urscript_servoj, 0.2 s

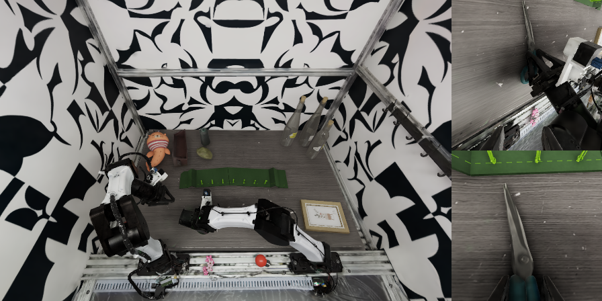R joints 76 137 102 -46 38 73, 224 138 18, 63 -3 -77, -2 -100 2, 29. L joints 26 88 65 -87 35 34, 209 292 158, -3 -66 -75, -1 -75 66, 34. Camera -122 73 905, 62 -2 -78, -1 -100 1
servoj([1.3239, 2.3854, 1.7845, -0.8022, 0.6651, 1.2759]) # right
rq_move(173) # right
servoj([0.4560, 1.5386, 1.1366, -1.5258, 0.6145, 0.5931]) # left
rq_move(159) # left

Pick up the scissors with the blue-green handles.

servoj([1.3240, 2.3994, 1.8046, -0.8141, 0.6696, 1.2800]) # right
rq_move(215) # right
servoj([0.4560, 1.5386, 1.1366, -1.5247, 0.6145, 0.5931]) # left
rq_move(161) # left
